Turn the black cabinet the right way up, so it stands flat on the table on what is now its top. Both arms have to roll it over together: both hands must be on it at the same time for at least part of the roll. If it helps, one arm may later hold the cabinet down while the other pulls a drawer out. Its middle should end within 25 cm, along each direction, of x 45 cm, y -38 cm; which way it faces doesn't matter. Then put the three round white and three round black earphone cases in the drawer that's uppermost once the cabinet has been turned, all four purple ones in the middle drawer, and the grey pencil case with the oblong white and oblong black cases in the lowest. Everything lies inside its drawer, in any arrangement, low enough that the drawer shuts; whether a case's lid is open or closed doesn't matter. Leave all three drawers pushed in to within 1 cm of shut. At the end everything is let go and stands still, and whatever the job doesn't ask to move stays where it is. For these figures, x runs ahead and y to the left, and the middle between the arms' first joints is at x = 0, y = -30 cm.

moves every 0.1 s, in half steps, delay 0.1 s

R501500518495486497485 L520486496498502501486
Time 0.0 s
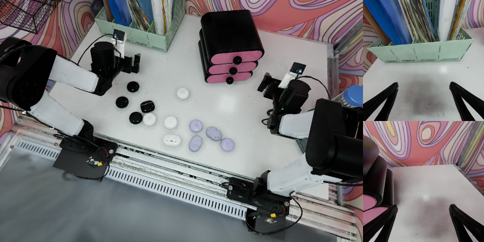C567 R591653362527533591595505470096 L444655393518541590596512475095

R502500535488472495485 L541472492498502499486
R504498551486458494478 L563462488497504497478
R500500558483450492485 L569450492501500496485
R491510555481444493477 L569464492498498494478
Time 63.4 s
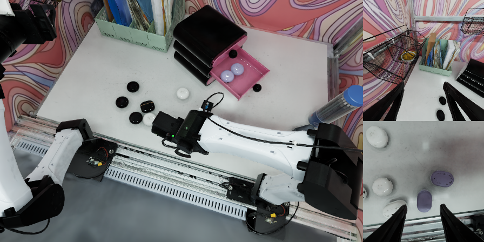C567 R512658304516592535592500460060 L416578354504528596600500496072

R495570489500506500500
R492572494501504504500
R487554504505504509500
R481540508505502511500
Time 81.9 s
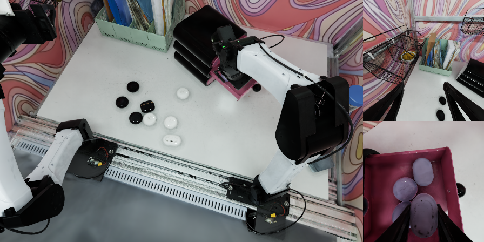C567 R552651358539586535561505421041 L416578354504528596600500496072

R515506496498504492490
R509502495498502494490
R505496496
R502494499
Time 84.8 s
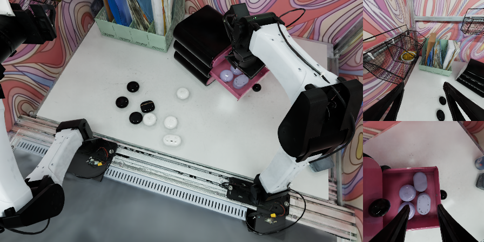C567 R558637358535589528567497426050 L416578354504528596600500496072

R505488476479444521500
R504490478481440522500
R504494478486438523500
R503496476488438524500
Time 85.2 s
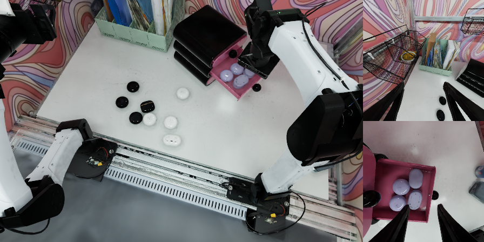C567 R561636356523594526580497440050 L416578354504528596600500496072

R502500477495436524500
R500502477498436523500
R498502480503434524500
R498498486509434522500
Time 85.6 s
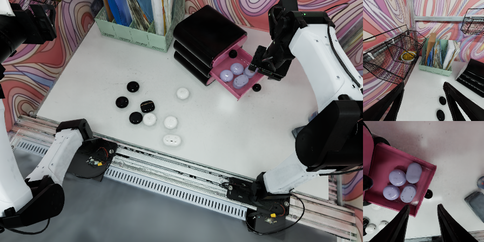C567 R565636352507597524592503461050 L416578354504528596600500496072

R497498490515434523500
R497498490519434522500
R495498491523434522504
R494498493529436521500
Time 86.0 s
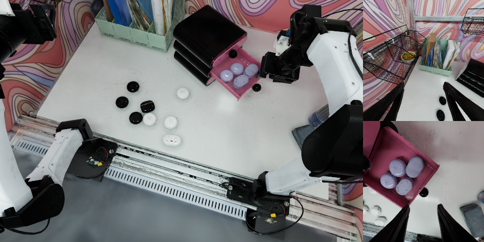C567 R570637349490596526598514488051 L416578354504528596600500496072

R493500496533436520500
R491500496537438518500
R486502502540438515500
R483506505544440514500
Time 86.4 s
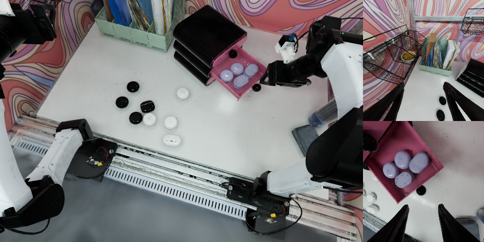C567 R572639346477592531597521510053 L416578354504528596600500496072

R478506509548440513500
R478506511550444513500
R477504513553446510500
R477504513555448509500
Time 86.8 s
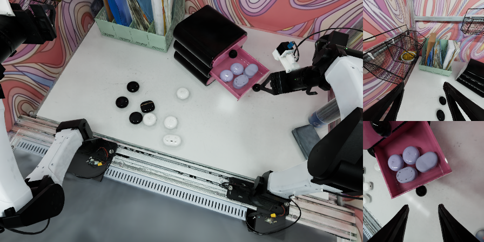C567 R573644346465586537591522535053 L416578354504528596600500496072

R475502516558450506500
R477500515560452505500
R477504515559456504500
R479506514559458502500
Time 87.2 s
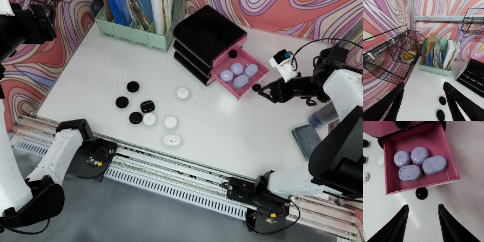C567 R572649346454576546581514557053 L416578354504528596600500496072

R481520514546468501500
R483534513534476503500
R461524532524484503500
R442514550516488506500
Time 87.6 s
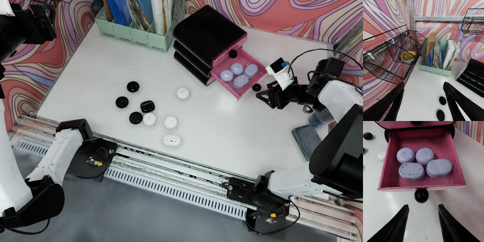C567 R571654347451570552575503566053 L416578354504528596600500496072

R438500553514492506500
R434496559514494511500
R440496565515500514500
R445494562515500514500
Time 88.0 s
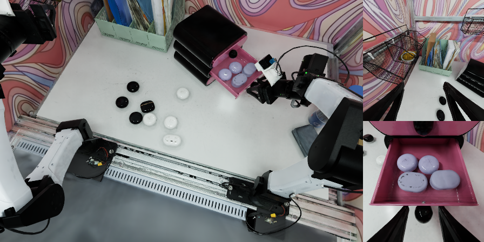C567 R563654354448567553573501569053 L416578354504528596600500496072

R438490566523500520500
R435484571529500527500
R441484563529498527500
R437486556527496528500
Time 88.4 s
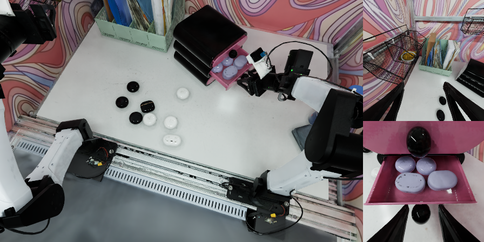C567 R556655364445560559574501568053 L416578354504528596600500496072

R441482548527494528500
R444480543526494526500
R450482535523492522500
R456482527520492519500
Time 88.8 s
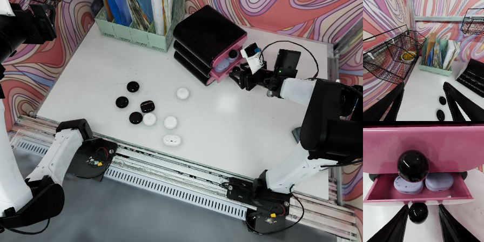C567 R549654372441548565575502566053 L416578354504528596600500496072

R460484520517492516500
R462486513514492511500
R465488510511492509500
R467490510508492506500
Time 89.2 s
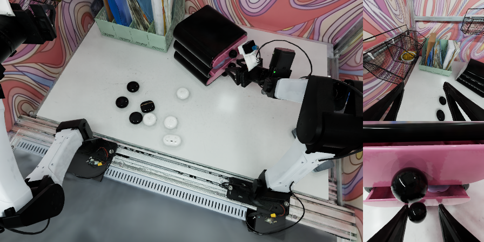C567 R546653375439543567575502566053 L416578354504528596600500496072

R470494511506492507500
R470492513507492504500
R476492511507494504500
R479490508507494504500
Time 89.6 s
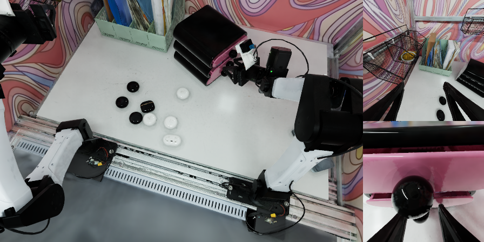C567 R544653376438542567574503567053 L416578354504528596600500496072

R483492505507494502500
R485492504507494502500
R485492504507494502500
R485492504507494502500
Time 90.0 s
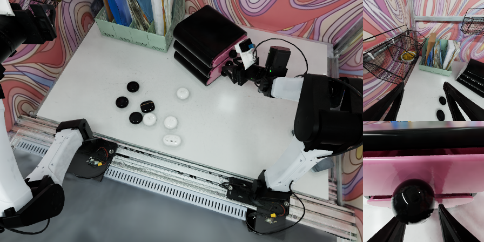C567 R543653377438542567574503567053 L416578354504528596600500496072

R487492504507494502500
R488492501505494503500
R494494500505496503500
R496496499
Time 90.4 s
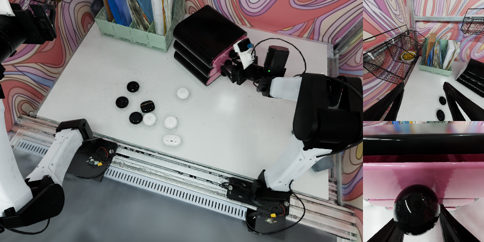C567 R542653378437540567573502568053 L416578354504528596600500496072

R498498499
R497502497
R499502496
R499504496
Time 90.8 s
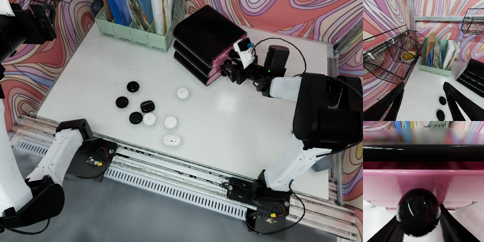C567 R541652378436538567573501569053 L416578354504528596600500496072

R499502496
R499502496
R499504496
R499502496
R499502496
R499502496
R496504501
R492502507
R492504507
R492502507
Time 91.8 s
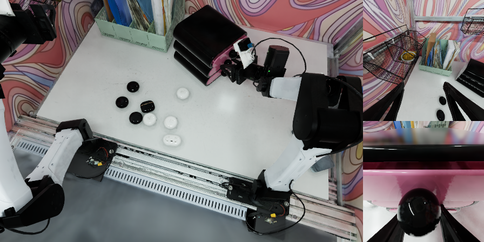C567 R541652378436538567573502569053 L416578354504528596600500496072

R514498485496500495500
R537494464493500492500
R543494456493500492500
R547464455487500483500
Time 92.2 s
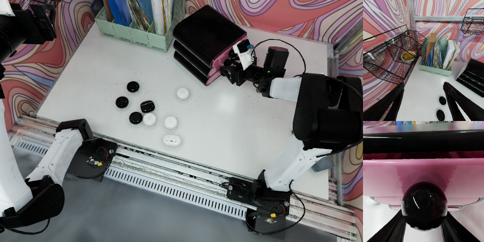C567 R542653375435540565572504569053 L416578354504528596600500496072

R543438462480500475500
R532416468474498468500
R531404472470500463500
R528446469473502470500
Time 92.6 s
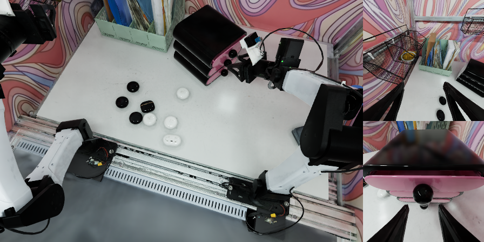C567 R546642372438549562571502570053 L416578354504528596600500496072

R522492462473502479500
R518526461475504486500
R515522473484504488500
R514508485493502490500
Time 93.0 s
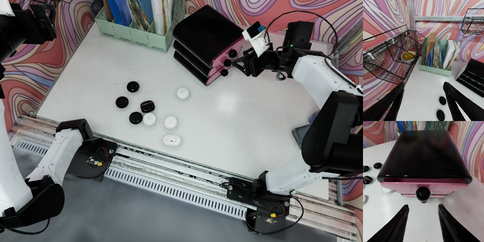C567 R548637370442559557572503570053 L416578354504528596600500496072

R516502489495502491500
R510498493498502492500
R505492496
R504486501
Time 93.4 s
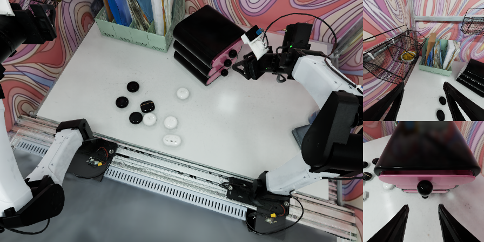C567 R549640368445563554572504569053 L416578354504528596600500496072

R503482503
R501484504
R499490504
R501496502
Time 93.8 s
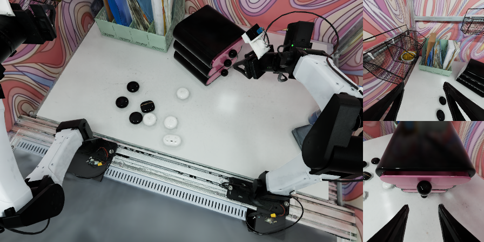C567 R550638368446563555572502569053 L416578354504528596600500496072

R501500502
hold
R485500519
R469502538
R461504551
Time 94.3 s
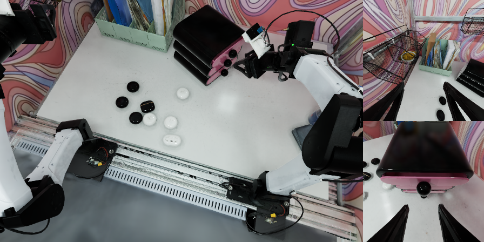C567 R549636369446563556572500569053 L416578354504528596600500496072

R454516555
R468528539492504502500
R483528526492506502500
R494524516492506502469
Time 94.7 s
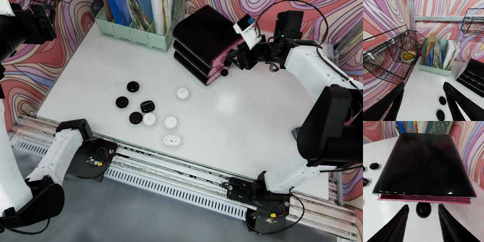C567 R543635375445562556571499571053 L416578354504528596600500496072

R498522513494506502469
R497524511494504502484
R499524511494504502493
R499524511494504502493
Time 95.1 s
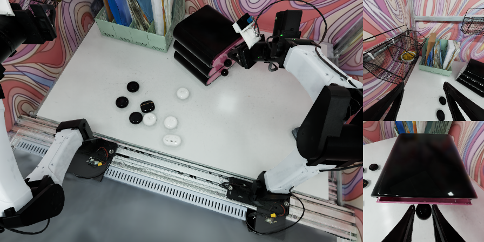C567 R543635376445562556572499570030 L416578354504528596600500496072

R497524511494504502493
R519526488494504500490
R545528462491504496490
R555530444488502495490
R570532425488502495490
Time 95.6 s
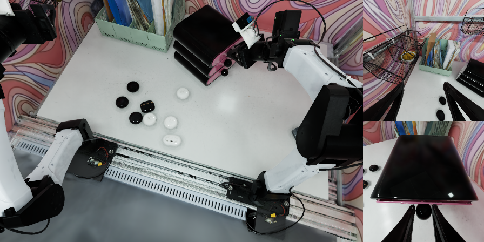C567 R543635376445561557571500570030 L416578354504528596600500496072

R575530416488502495490
R567530422488502495490
R567528422488504495490
R570528419488504495490
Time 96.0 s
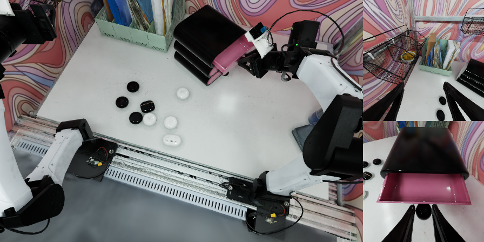C567 R552636367444561556571500571030 L416578354504528596600500496072

R563528423488504495490
R566526420488504495490
R568526418488504495490
R561526424488504495490
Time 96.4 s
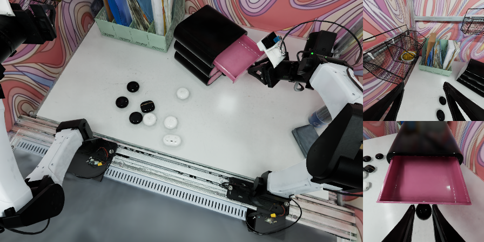C567 R560637359444561556570500571030 L416578354504528596600500496072

R554524428488504495490
R547522434489504497490
R540522443489506497490
R530520452489506497490
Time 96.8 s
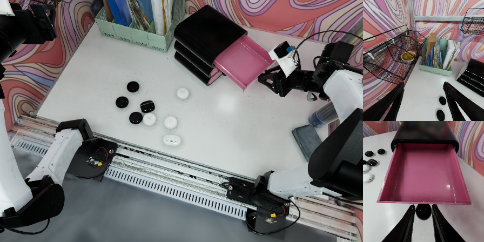C567 R568638352444561556570500571030 L416578354504528596600500496072

R518518463489506497490
R513518467489506497490
R512516469489506497490
R512516469489506497490
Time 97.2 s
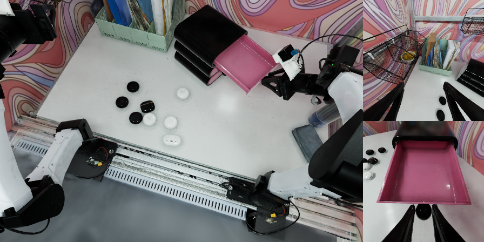C567 R570638350444561556570500571030 L416578354504528596600500496072

R511516472489506497528
R511516472489506497528
R505514474491504498518
R495510474492500502500
